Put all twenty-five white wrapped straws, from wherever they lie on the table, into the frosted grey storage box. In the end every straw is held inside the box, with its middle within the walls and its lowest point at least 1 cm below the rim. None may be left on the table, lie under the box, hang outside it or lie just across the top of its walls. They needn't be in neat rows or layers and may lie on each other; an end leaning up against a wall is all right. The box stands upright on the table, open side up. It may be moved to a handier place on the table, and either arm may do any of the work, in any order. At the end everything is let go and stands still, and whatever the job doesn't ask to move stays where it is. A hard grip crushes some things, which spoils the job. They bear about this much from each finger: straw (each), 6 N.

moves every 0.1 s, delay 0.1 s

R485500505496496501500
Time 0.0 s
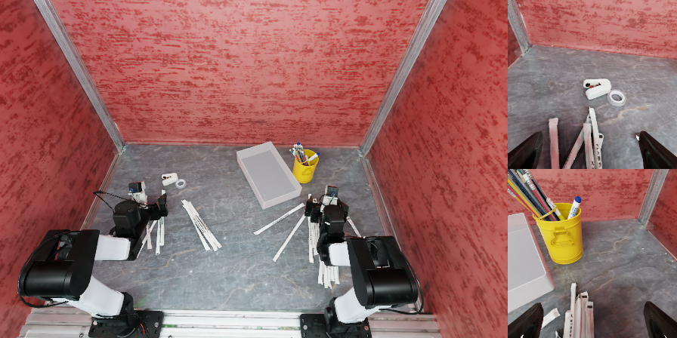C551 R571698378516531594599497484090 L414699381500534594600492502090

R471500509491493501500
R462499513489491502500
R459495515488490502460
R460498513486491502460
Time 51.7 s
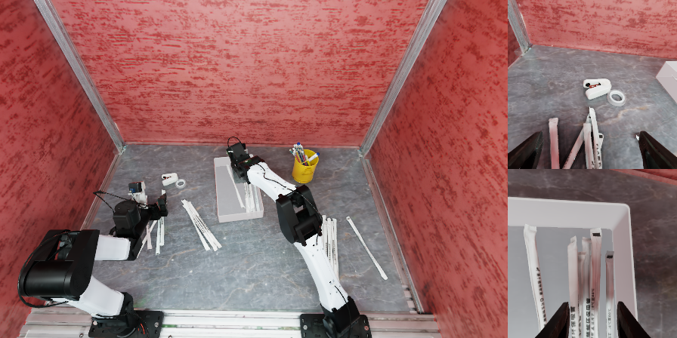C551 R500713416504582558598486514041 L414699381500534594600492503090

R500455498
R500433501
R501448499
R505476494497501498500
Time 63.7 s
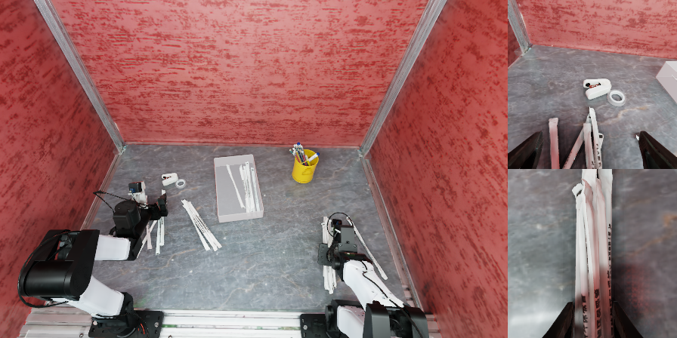C551 R572720336505589546599501487033 L414699381500534594600492503090

R506458525512501497500
R506471522511501497500
R506476521511501497500
R507474524513501497500
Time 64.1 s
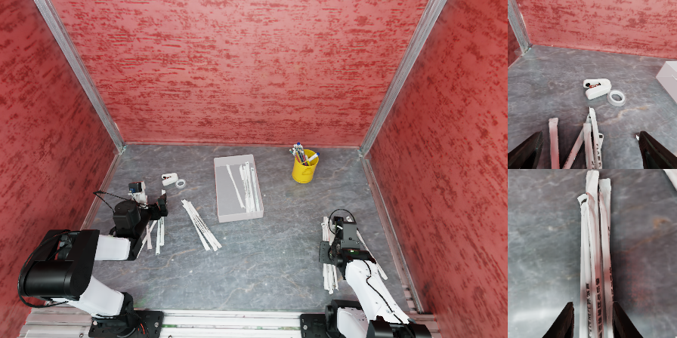C551 R571716336505589545599501487033 L414699381500534594600492503090

R507473526514501497500
R506474526514501497500
R505478522512501497500
R504486515508501498500
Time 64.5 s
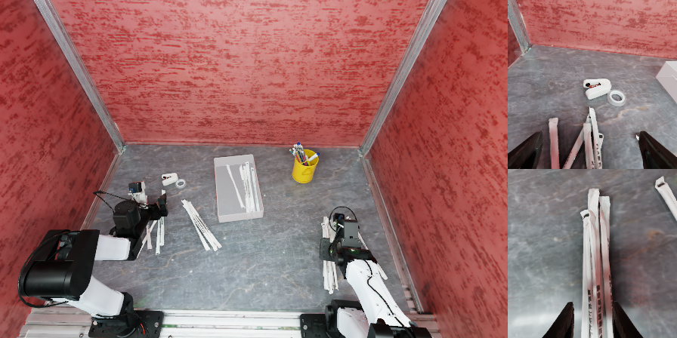C551 R572711340505585552599502487033 L414699381500534594600492503090

R503493508504501498500
R503497503
R502499501
hold
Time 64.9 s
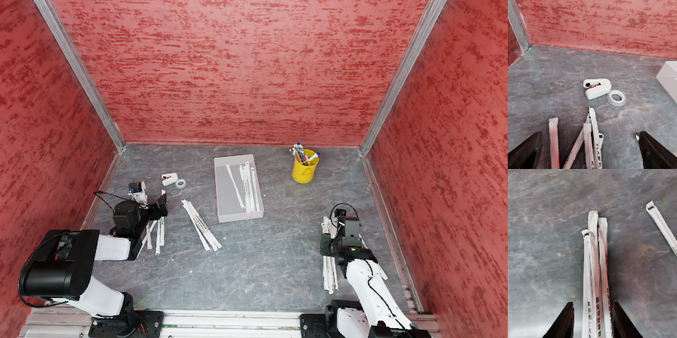C551 R572710343507583556599501487033 L414699381500534594600492503090

hold
hold
hold
hold
R500501500500500500519
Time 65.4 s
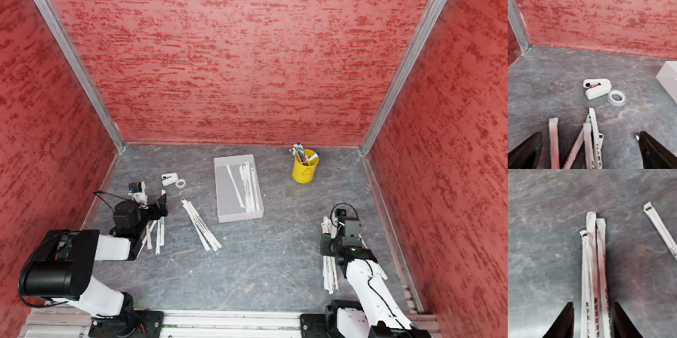C551 R573709343507583556599500486033 L414699381500534594600492503090

R500501500500500500519
R500501499500500500512
hold
hold
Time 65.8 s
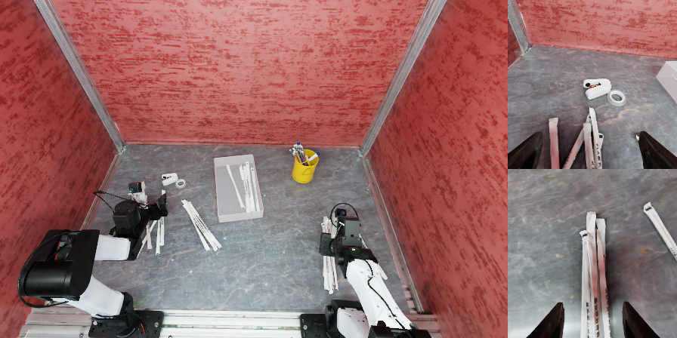C551 R573709343507583556599500486051 L414699381500534594600492503090

hold
R501515503495500501500
R503530507490500501500
R502531507490500501500
R502524505494500501500
R501510507
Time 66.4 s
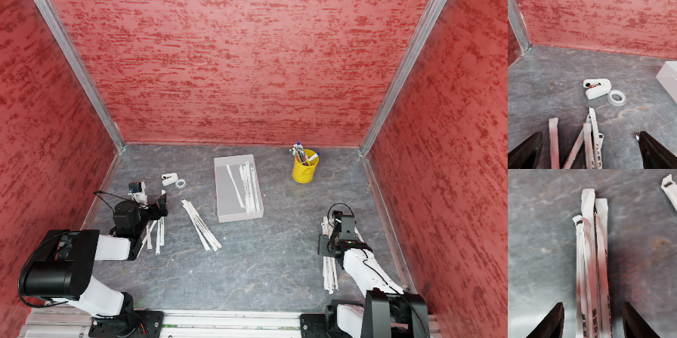C551 R573719343507589545599499486051 L414699381500534594600492503090

R501508507504499501500
R500514500
R499516495
R499515494
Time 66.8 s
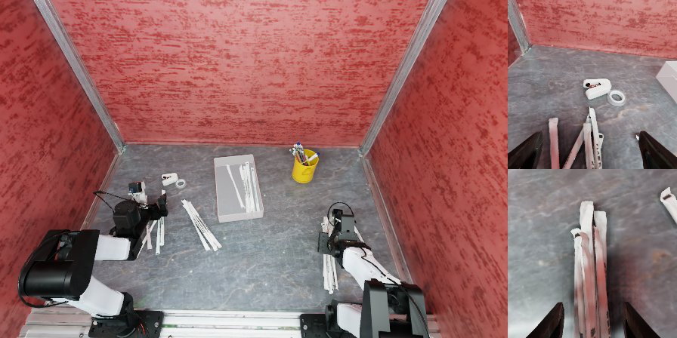C551 R574719346508586550599499486051 L414699381500534594600492503090

R499514494
R499514493
R498512492497500501500
R498511492497500501500
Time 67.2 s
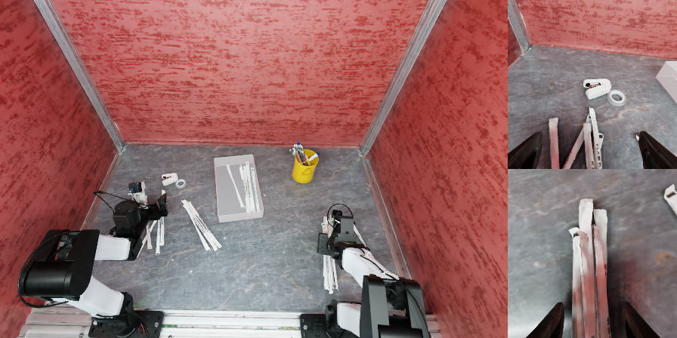C551 R574721346508586550599499486051 L414699381500534594600492503090

R498510492497500501495
R498510492496500501495
R497511491496500502495
R498509492496500502495
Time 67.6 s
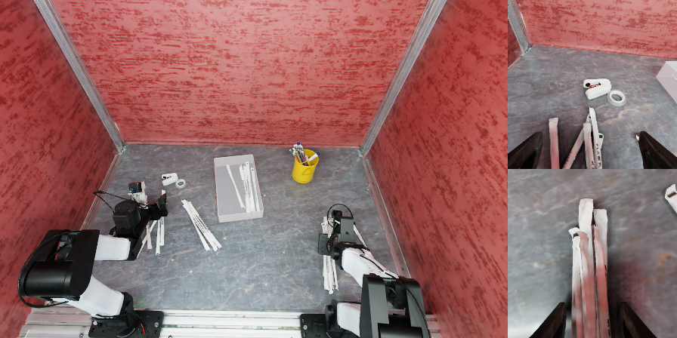C551 R574722346508586550599499486047 L414699381500534594600492503090

R498506494497500501495
R498506493497500501495
R498506493497500501495
R499506493497500501495
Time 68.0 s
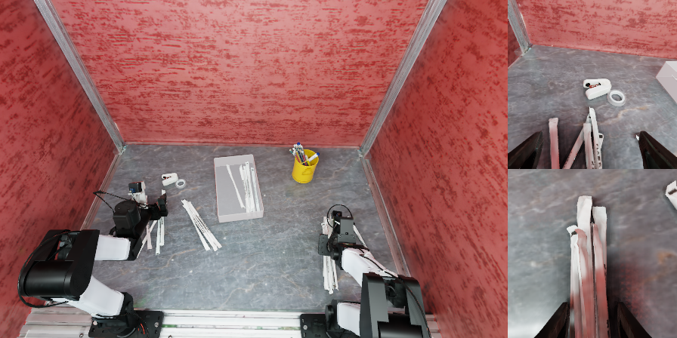C551 R574722346509586551599498486040 L414699381500534594600492503090

R498506493497500501495
R498506493496500501495
R498506493496499502495
R498506492496500502495
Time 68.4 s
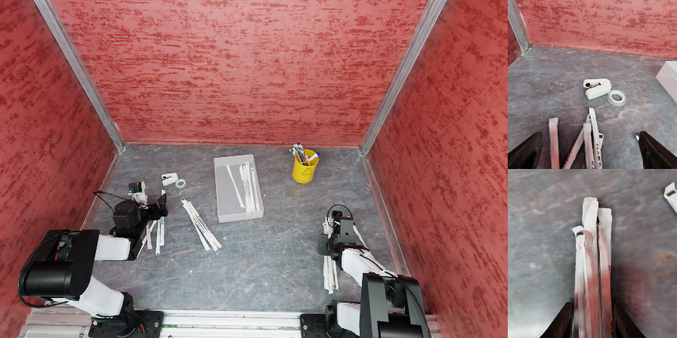C551 R575722346509586551599498486034 L414699381500534594600492503090

R497505493496499502495
R496505494497499502495
R496505494497499502495
R496505493497499501495
